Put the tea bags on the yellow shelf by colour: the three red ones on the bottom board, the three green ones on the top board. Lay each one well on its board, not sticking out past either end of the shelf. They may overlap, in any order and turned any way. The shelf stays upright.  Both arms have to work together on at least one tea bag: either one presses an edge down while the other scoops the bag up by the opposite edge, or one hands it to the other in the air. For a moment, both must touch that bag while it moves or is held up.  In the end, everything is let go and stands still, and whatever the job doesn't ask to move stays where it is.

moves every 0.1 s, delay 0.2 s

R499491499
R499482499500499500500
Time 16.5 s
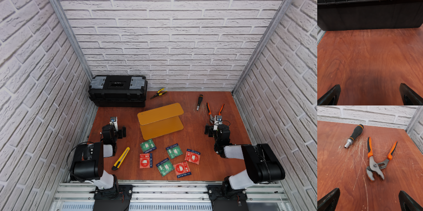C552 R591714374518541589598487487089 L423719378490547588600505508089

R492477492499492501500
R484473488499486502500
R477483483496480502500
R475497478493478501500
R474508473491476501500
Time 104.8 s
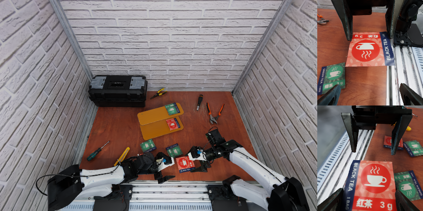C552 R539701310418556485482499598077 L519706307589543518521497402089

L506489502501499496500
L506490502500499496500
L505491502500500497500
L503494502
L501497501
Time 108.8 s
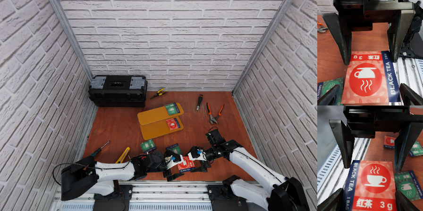C552 R539701310418556485482499598077 L531702309590539518521497402082

L500501500500500500495
L500501500500500500495
L500501500500500500495
L500500500500500500506
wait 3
R500499500500500500514
R500499500500500500513
R500499500500500500509
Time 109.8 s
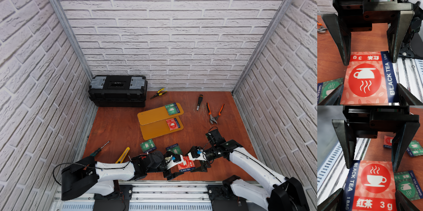C552 R539701310418556486482499598080 L531702309590539518521497402078

hold
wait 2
R504500501
R508500501
R516500503
R523501504
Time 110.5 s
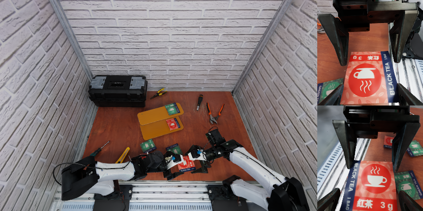C552 R539700310418556486482499598088 L531702309590539518521497402078

R529501504
R531502500499496500500
R526498503500499500500 L498501506499496500500
R519495505500502500500 L497502512499492501500
R506490509499506500500 L494504525499484501500
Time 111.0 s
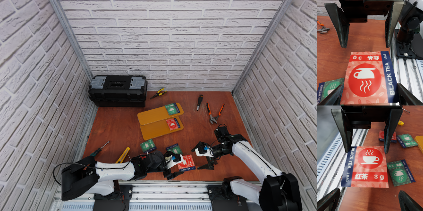C552 R550700316418556490487498599088 L531702310590539520522498403078

R496488513498510500500 L492505535499478501500
R492484520497515500500 L491506542499474502500
R490479528497519500500 L490504547499471501500
R491478535497521501500 L489501550500469500500
R491479538497522501500 L488500550500468499500
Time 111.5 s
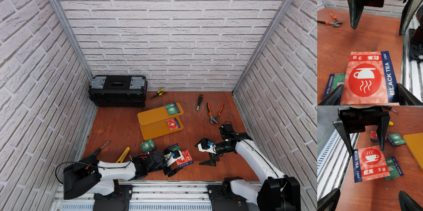C552 R550694321417556501499496600088 L528705320583543537542497409078

R494486531497519500500 L487501550500468499500
R496490526498516499500 L486500550500468499500
R500495519499511498500 L485500549500468499500
R501499514500507498500 L484501548500468499500
R502501510501505498500 L481504545500468500500
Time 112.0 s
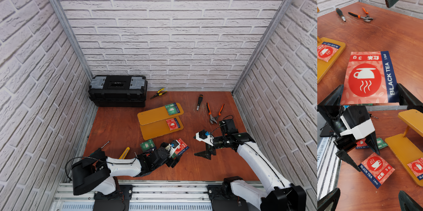C552 R547687329417554515517500598088 L524706337564543563571498429078

R502502508501503498500 L479507544499468501500
R502502507501503498500 L476510542499467502500
R502502506502502497500 L474511541498467502500
R501502506502502498500 L472513539499467503500
R501501504 L470514537499467503500
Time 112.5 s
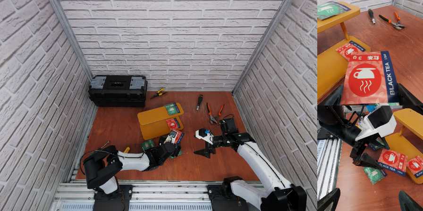C552 R547687330418555517521501598088 L519707352539543581591496458078

R500501502 L468516535499468503500
L467517533499468503500
L466520531499468503500
L467522528500469504500
L471519519500476504500
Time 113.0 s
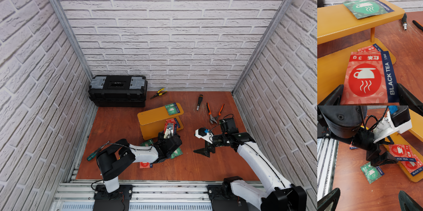C552 R548687332419556519522498598088 L512711365509543590600495493078

L473519514500482505500
L476518512500486505500
L479517513500488505500
L481517512500490505500
L483514509500492505500
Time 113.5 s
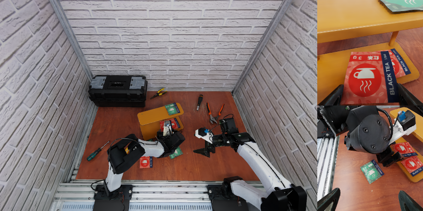C552 R548687332419556519522498598088 L507717372491543590599495512078

L485511507500493504500
L486510507500494504500
L487510508500495504500
L487512508500495504500
L488511507500496504500
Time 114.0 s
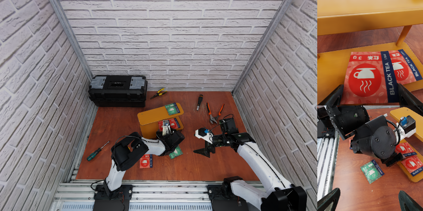C552 R548687331419556519522499598088 L505720374487544589599496517078

L490508505501496503500
L491505504501497503500
L491504503501497503500
L490505503500497504500
L490505502500497504500
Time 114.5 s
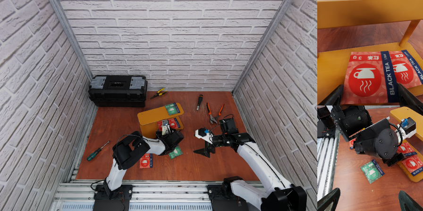C552 R548688331419556519522499598088 L504721375486544589598495518078

L490505502500497504500
L493503500500498504500
L496502499499499503500
L497502499
L498501499
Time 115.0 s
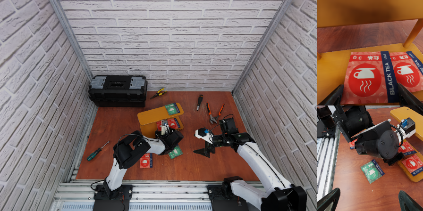C552 R548688331419556519522499598088 L502722376483543589598497520078

hold
hold
hold
hold
hold
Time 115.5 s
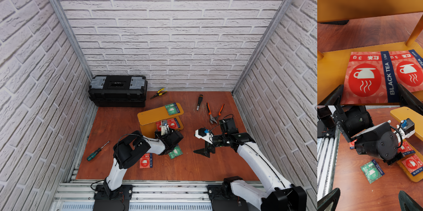C552 R548688331419556519522499598088 L501723375482544588598499520078

L501499501
L501502502
L501506503
L501507503
L502509502
L503509501
L503506501
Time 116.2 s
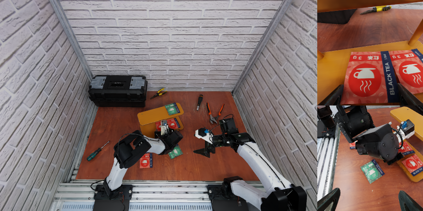C552 R548688331419556519522499598088 L500724376481544588598501521078

L503506501
L503506501
L502506500
L502505500
L502503500501500499514
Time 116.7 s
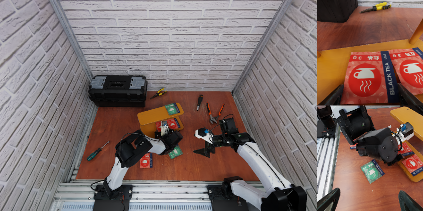C552 R548688331419556519522499598088 L501726376481544588598500521078

L501503500501500499512
L501503500501501499508
L502502500
L501502499
L499503498
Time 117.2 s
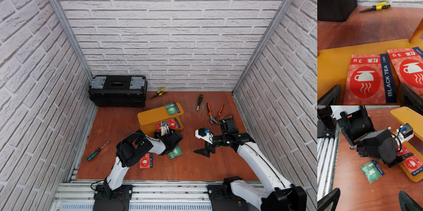C552 R548688331419556519522499598088 L501726377482543589598499521089

L498504497
L498504498
L499503498
hold
hold
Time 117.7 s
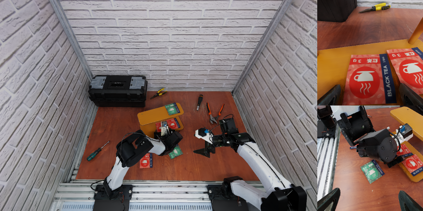C552 R548688331419556519522499598088 L501727376482543589598499520089

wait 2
L502490494
L503480489
L497466473499499499500
L493451460
L485455454500498497500
L477470455499497498500
